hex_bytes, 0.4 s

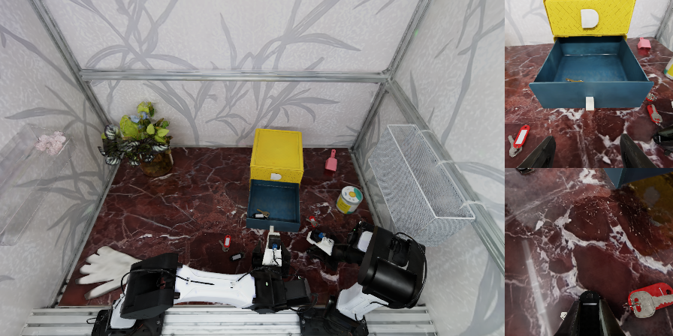R 231 880 327, -66 69 30, 41 0 91, 20. L 69 751 297, 7 35 93, 100 1 -8, 64. Camera 898, 1 78 63, 100 -1 0

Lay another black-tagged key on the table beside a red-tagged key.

800800800808804801D188008008008008008004BC
